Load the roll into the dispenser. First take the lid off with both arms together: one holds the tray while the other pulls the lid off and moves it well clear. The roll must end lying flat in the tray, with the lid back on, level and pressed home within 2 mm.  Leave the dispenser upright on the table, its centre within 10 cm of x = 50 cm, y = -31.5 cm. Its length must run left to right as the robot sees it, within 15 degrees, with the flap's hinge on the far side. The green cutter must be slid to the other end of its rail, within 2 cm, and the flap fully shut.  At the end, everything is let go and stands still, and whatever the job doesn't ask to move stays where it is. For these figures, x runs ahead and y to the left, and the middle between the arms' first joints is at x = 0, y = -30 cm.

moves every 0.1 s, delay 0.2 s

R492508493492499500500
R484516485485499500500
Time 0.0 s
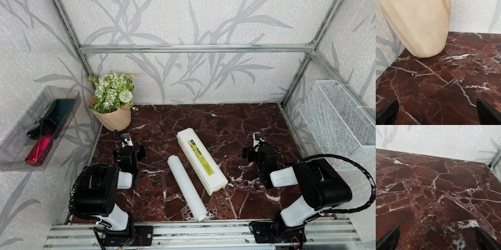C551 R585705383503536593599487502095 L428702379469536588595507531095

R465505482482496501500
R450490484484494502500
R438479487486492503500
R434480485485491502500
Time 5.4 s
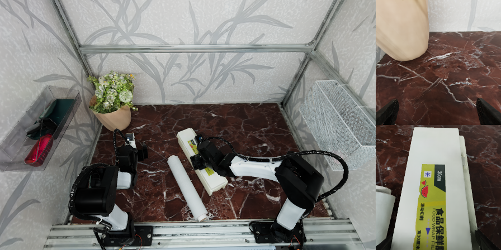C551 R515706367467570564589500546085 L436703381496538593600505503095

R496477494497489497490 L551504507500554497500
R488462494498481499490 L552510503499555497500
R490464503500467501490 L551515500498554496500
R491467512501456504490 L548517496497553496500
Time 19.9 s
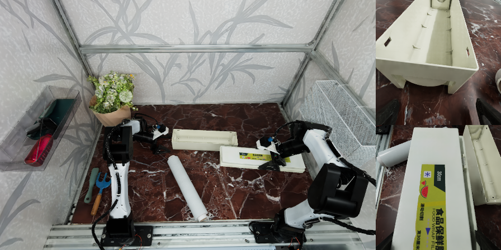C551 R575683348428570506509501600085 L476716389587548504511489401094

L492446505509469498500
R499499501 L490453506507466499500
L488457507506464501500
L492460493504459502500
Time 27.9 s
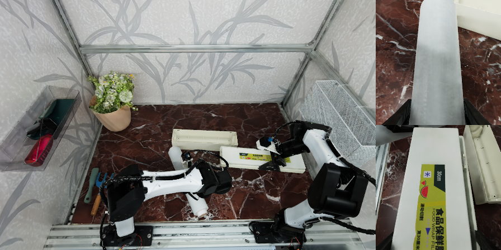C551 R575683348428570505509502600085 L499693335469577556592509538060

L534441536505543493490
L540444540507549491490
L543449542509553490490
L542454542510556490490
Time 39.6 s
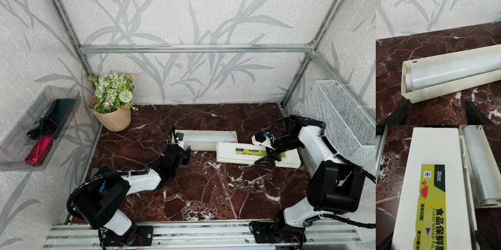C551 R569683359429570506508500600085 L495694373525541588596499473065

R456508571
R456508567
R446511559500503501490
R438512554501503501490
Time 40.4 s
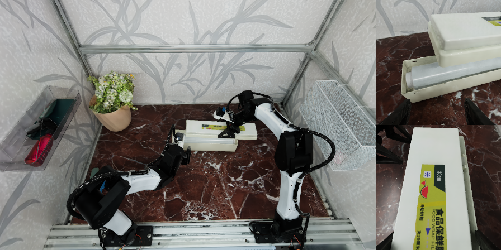C551 R535687390427568503503500600085 L495694373525541587596499473065

R477529513502503499490
R492531514502504498490
R500532513501504498490
R501531511501503498490
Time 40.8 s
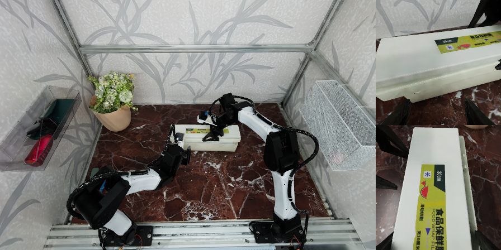C551 R519692389427568499500501600085 L495694373525541587596499473065

R500526510501502498490
R500520510502502498490
R500517510502502498490
R501516509
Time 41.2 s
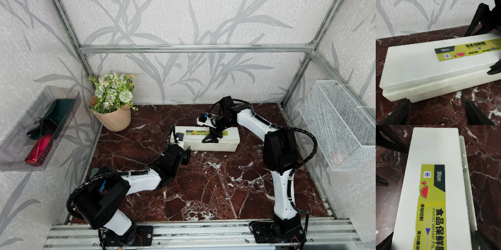C551 R519696390427568500501501600085 L495694373525541587596499473065

R501516508
R501516508
R501515506
R501511504
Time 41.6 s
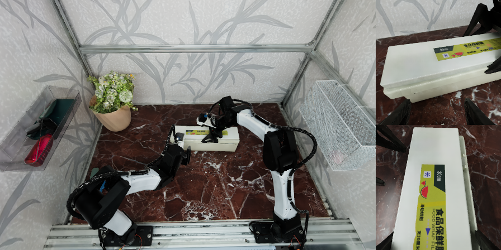C551 R519698391427569501501500600085 L495694373525542587596499473065

R500505502
hold
R500498501
hold
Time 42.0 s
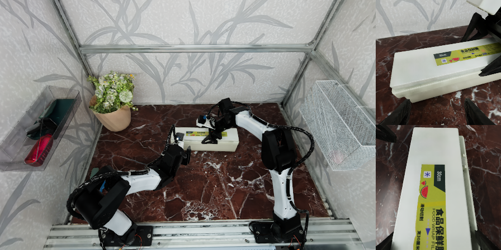C551 R519701392428570502503499600085 L495694373525542587596499473065

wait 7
R501499501
R503500503499501500490
R503500503
R502500503
R500500503
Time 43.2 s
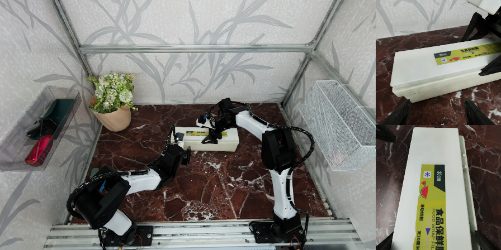C551 R520701392429570502503500600085 L495694373525542587596499473065

R499500502
R499500502
R499500502
R499499502
R499498502
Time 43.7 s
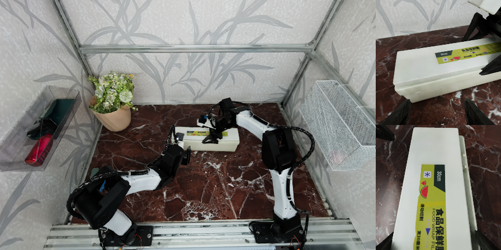C551 R520701392429570502503500600085 L495694373525542587596499473065

R499497501
R499498501
hold
hold
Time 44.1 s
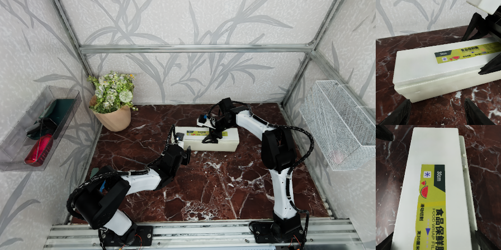C551 R520701393429570502503500600085 L495694373525542587596499473065

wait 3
R500502500
R500504499
R500507499498500500490
R500510499
R500512499
R500511499498500499490
R500511499
R500512499500499499490
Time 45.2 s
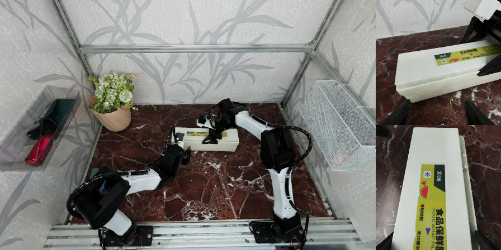C551 R520703393429570501504502600085 L495694373525542587596499473065

R500513499501499498490
R501514499501499497490
R501513499501499497490
R501513500501500497490
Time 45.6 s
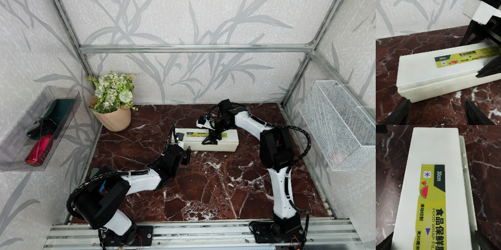C551 R520705393429571501504503600085 L495694373525542587596499473065

R502512500501500497490
R502512500501500497490
R502512500501500497490
R502512500501500497490
R503512500501500497490
R503511501501500497490
R503511500500500497490
R503510500500500497490
R503510500500500497490
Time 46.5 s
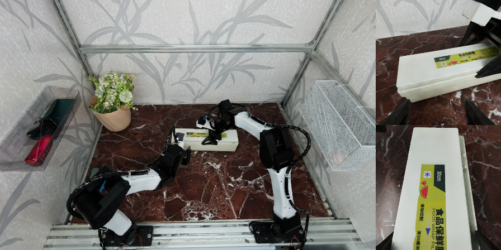C551 R520705393429570501503502600085 L495694373525542587596499473065

R503509500500501497490
R503505498
R503505498
R503505498
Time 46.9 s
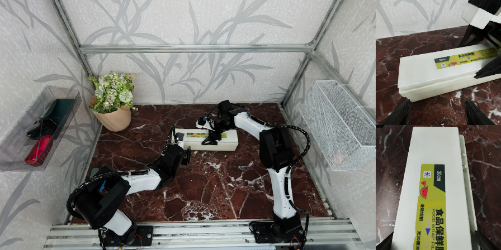C551 R520706393429571502503501600085 L495694373525542587596499473065

R503505498
R503505498
R503505498
R503505498
R503505498
R503505498
R503505498
R501503500498500500514
R500500501498500502510
R496493502499499507508
R492486501499497512500
R497481499499497517500
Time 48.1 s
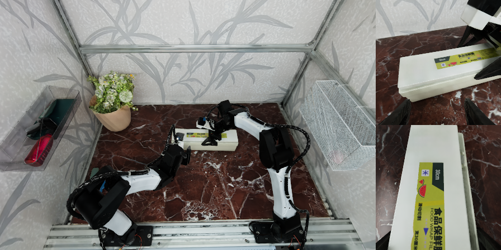C551 R520707394430571503503500600093 L495694373525542587596499473065

R504477497499497521500
R512479493498499520500
R519482489497501515500
R517486490496501509500
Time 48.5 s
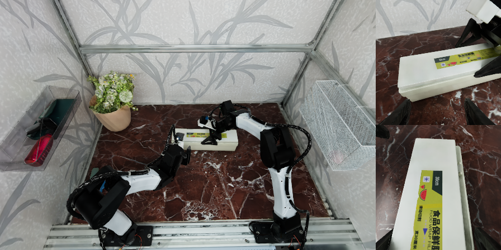C551 R520704395421562502501498600094 L495694373525542587596499473065

R511488490495501506500
R504490491495499504500
R502490490495499503500
R502490490495499503500
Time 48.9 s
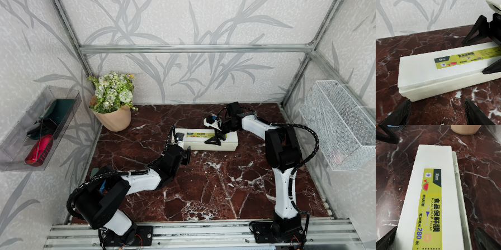C551 R524703394417555504503497600094 L495694373525542587596499473065

R502490490495499503500
R502491491495499503500
R501491492496500502500
R500492494498500502500
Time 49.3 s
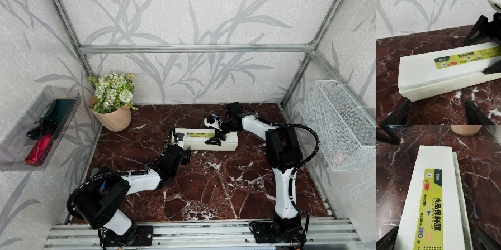C551 R524702394416555503503499600094 L495694373525542587596499473065

R499492496
R498492499
R497493500
R497493500
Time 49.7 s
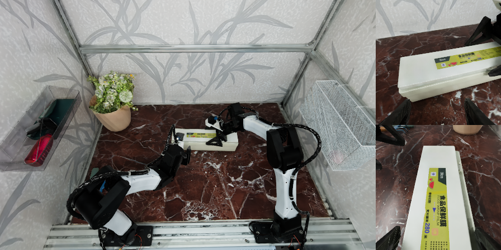C551 R525702392416555501503502600094 L495694373525542587596499473065

R498493500
R498494501
R498494501
R498494501
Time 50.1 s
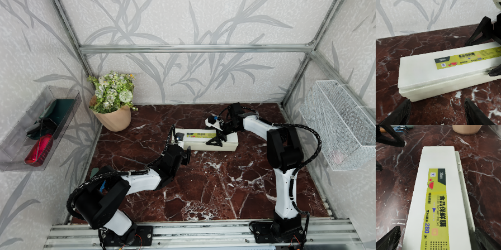C551 R525702392416554501504503600094 L495694373525542587596499473065

R498495501
R499495502
R499496502
R499497502
R500500503
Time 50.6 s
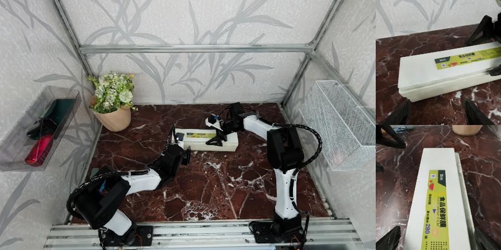C551 R525700391415553501503503600094 L495694373525542587596499473065

R500502503
R501502504
R500502503
R501502504
R500502503
R501502503
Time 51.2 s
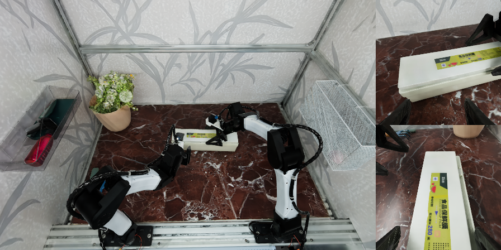C551 R524700391415553501503503600094 L495694373525542587596499473065

R501502503
R501503502
R500502502
R500502501
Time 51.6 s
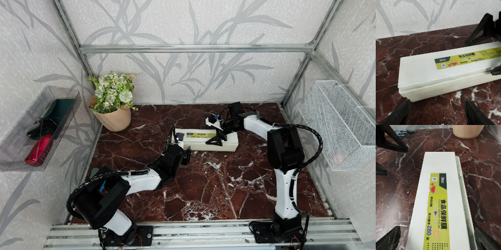C551 R524700392415553501503502600094 L495694373525542587596499473065

R500502501
hold
hold
R501500500
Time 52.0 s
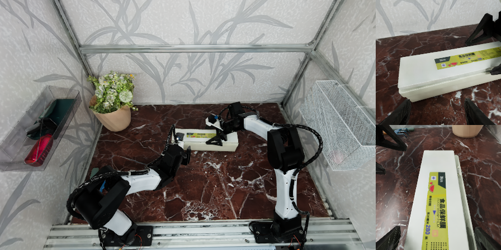C551 R525700392415553502503502600094 L495694373525542587596499473065

R501499499
R501499499499500500495
R501499499499500500495
R500499499499500500494
R500499499499500500494
R500499499499500500494
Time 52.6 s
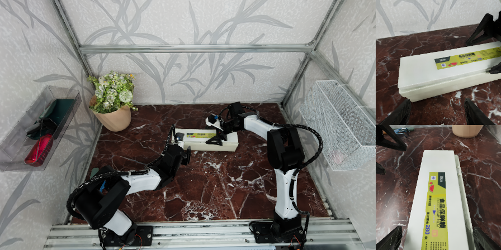C551 R525700392415553502503502600089 L495694373525542587596499473065

R501500499499500500494
R500500499499500500494
R500500499499500500494
R500500499500500500494
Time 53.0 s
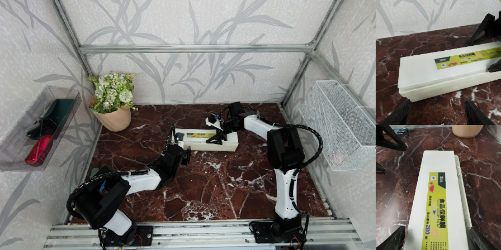C551 R525700392416553501503502600081 L495694373525542587596499473065

R500500499500500500494
R500500499500500500494
R500500499500500500494
R500500500500500500495
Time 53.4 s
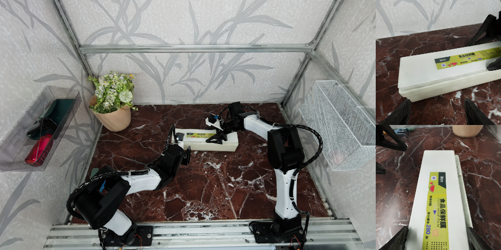C551 R525700392416554501503502600073 L495694373525542587596499473065

R500500500500500500495
R500500500500500500507
hold
hold
